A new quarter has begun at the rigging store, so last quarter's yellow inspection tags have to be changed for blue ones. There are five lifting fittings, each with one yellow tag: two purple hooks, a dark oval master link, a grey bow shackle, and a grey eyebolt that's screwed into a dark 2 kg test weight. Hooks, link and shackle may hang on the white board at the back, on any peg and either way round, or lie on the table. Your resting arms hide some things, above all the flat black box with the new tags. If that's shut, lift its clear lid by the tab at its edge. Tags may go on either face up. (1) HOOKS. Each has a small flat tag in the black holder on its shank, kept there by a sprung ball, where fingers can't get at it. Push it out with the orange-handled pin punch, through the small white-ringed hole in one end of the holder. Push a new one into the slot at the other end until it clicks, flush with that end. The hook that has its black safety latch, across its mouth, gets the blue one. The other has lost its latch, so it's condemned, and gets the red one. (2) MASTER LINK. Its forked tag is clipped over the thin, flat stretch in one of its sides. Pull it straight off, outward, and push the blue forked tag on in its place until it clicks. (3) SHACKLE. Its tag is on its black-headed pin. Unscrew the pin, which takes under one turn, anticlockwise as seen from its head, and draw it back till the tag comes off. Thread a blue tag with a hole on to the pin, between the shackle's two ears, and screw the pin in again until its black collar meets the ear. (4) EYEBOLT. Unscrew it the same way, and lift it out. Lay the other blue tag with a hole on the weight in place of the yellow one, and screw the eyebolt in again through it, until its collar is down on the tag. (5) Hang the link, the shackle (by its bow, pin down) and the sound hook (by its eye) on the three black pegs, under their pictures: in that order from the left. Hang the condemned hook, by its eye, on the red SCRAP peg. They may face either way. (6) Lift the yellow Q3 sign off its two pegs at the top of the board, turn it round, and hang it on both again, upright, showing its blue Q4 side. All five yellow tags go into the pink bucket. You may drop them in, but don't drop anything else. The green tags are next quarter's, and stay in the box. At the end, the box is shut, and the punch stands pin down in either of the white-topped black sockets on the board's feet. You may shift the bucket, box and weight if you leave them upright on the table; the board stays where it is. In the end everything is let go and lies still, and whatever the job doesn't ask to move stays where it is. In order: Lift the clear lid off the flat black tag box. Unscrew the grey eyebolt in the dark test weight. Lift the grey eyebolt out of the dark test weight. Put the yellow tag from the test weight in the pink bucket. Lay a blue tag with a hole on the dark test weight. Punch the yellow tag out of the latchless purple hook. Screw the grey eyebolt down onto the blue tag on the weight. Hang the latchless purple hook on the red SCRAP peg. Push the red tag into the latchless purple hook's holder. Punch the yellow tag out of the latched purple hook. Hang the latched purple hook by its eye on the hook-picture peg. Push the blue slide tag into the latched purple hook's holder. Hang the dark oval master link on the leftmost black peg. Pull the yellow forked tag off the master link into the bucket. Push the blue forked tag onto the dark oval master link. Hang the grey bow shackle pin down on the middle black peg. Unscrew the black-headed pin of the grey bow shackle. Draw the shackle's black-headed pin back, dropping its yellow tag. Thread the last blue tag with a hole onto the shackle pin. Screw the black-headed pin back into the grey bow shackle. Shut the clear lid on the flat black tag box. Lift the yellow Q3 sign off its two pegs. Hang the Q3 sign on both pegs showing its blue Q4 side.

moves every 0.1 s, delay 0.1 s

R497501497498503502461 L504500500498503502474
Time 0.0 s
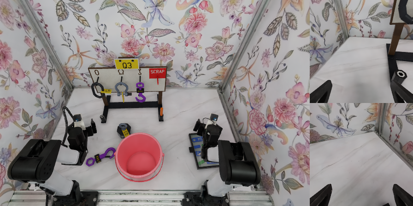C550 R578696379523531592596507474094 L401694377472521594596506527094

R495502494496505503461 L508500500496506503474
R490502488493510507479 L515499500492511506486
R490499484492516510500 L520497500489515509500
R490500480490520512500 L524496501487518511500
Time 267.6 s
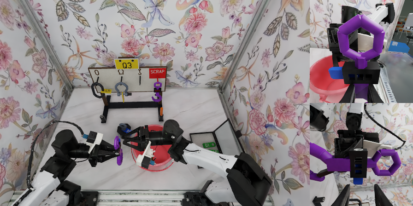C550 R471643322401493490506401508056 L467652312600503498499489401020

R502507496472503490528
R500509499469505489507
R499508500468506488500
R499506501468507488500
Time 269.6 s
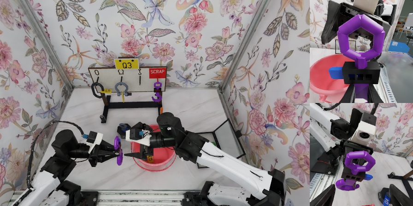C550 R473640318405532505499481598084 L467652312600503498499489401020

R501506495472505490500
R501504494476504491500
R500503495483502494500
R500502495488501496500
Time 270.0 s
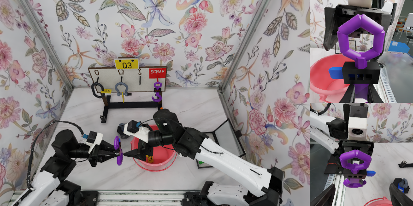C550 R474641317408539503504501600084 L467652312600503498499489401020

R499502496492500497500
R498500497494499498500
R498499497495499499500
R497498497496498499500
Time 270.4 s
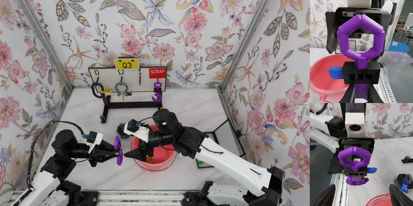C550 R474642317409541502505505600084 L467652312600503498499489401020

R497498497497498500500
R498498497
R499500498
hold
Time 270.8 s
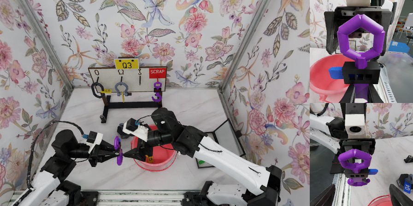C550 R474641316409542500504508600084 L467652312600503498499489401020

hold
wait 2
R497500500
R494500500
R489502500500499500500
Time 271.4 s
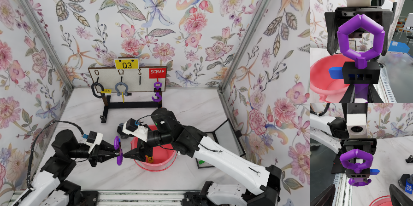C550 R473642316409542499502509600084 L467652312600503498499489401020

R485502502
R488501503
R488500503
R490498504503502502500
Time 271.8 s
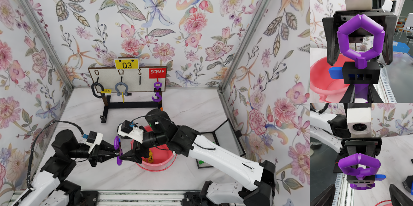C550 R469644315410544495500511599084 L467652312600503498499489401020

R490498505503502502500
R490499506503503502500
R490498506503503502500
R490498505503503503500
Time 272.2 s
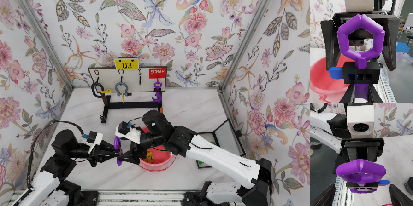C550 R467645314410544495500511599084 L467652312600503498499489401020

R491498506503503502500
R490498506503502503500
R492499505503502502500
R495497506503502502500
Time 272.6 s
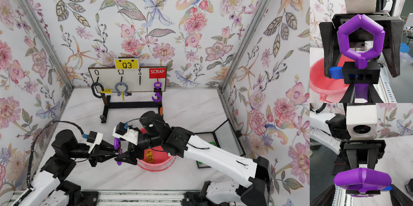C550 R465646314410544495500511599084 L467652312600503499499489401020

R497496506503503502500
R498496506502503502500
R498496506502503502460
R498496505502502502460
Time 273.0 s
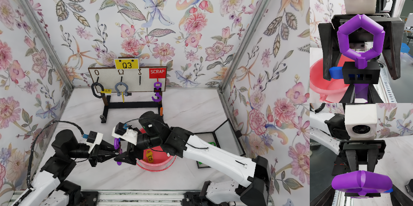C550 R465645315410544497501510599066 L467652312600503498498489401020

R498496504502501502469
R499497503502501502490
R499497503502501502492
R499497503502501502492
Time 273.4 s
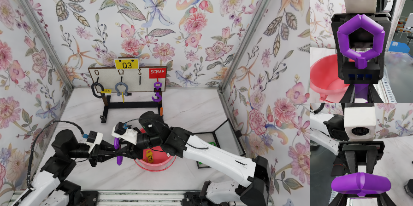C550 R464645315410544497501510599043 L467652312600503499499488401020

R499497503502501502492
R499497503
R499497502
R498497502
R498497501
R499497501
R499497502
R499497502
R498497501
R498497501501500502527
R498497501501500502527
R500500500500500500518
R503508497498499497500
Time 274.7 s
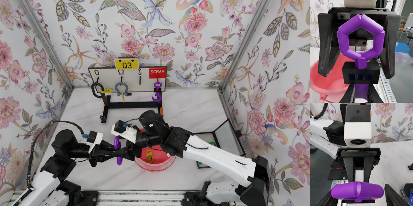C550 R463642316408538500502506600069 L467652312600503499499488401020

R505511496497499495500
R505510496497499495500
R511508497497499495500
R516503498497500496500
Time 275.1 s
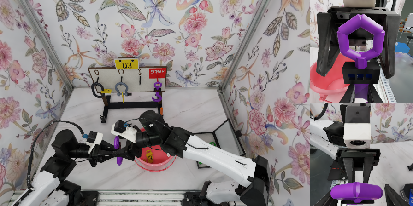C550 R463643316409540499502507600069 L467652312600503498499488401020

R527494498
R537485498
R544486501499501500500 L503498508500497501490
R546492503498502499500 L505497516499494501490
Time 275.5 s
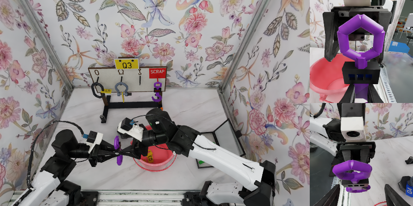C550 R473640318409541503506508599069 L467652312600503498499488401020

R535500502497502498500 L505496518499493501490
R533510504495503497500 L507492528500488502490
R534514508494505496500 L508486536501485502490
R538515513493508496500 L509484542501482502490
